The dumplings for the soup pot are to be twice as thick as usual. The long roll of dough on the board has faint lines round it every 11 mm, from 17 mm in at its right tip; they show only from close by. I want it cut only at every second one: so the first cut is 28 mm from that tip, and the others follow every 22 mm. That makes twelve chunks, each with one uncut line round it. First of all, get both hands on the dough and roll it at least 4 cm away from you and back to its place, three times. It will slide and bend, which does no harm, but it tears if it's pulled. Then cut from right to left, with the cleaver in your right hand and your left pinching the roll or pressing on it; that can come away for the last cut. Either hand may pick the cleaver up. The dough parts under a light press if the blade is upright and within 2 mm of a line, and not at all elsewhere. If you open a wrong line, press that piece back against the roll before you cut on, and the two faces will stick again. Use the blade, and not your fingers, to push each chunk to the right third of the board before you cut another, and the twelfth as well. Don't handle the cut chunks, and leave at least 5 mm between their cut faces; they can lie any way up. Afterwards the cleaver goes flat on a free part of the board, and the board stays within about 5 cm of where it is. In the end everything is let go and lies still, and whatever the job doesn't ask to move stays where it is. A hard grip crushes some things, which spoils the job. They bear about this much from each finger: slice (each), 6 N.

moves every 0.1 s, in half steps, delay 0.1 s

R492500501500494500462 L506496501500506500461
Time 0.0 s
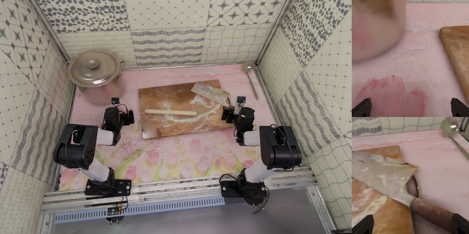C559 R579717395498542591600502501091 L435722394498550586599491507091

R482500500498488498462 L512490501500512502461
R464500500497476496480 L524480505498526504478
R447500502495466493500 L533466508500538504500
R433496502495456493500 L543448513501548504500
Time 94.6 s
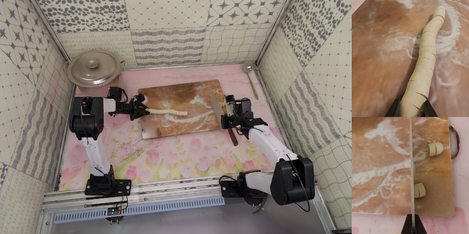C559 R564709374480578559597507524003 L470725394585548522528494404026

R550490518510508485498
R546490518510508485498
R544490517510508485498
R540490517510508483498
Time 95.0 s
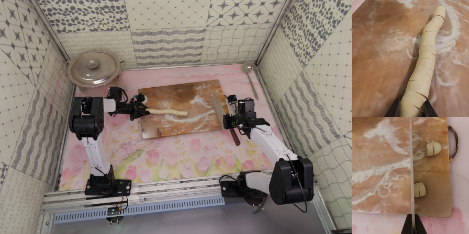C559 R566709374479578559597508525003 L470725394585548522528494404026

R538490517510510483498
R536490519510510483498
R536490519510510485498
R536490517508512485498
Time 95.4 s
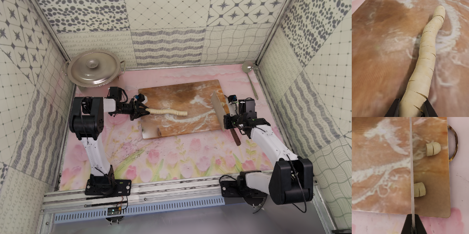C559 R566709374479578559596507525003 L470725394585548522528494404026

R532492516508512485498
R524492515507510489498
R517492512507508493498
R511492511506506497498
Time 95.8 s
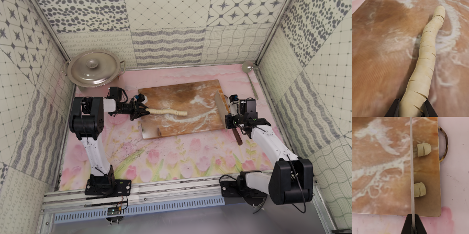C559 R570709375485578560597501522003 L470725394585548522528494404026

R505492509
R499492508
R493492507
R489492505503496504498
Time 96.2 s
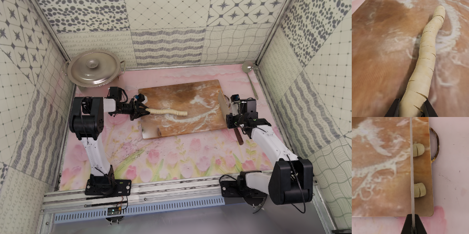C559 R572709376489578561598498520003 L470725394585548522528494404026

R489492505503496504498
R489494505503496504498
R489494505503496504498
R489494505501496504498
R489494505
R491494505
R477488503501498504498
R466482502501500504498
R443470505502504502498
R423458507501508504498
R433456508501510504498
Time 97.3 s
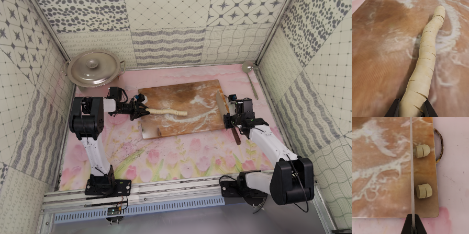C559 R564708376488579561598498522003 L470725394585548522528494404026

R438450513503518504498
R442452513504522502498
R436454514502522500498
R426456513502522500498
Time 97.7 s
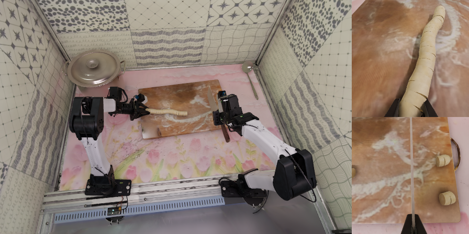C559 R552703377489578562598499519003 L470725394585548522528494404026

R430460514502524500498
R432462512502524500498
R432468510502524500498
R433470508502524498498
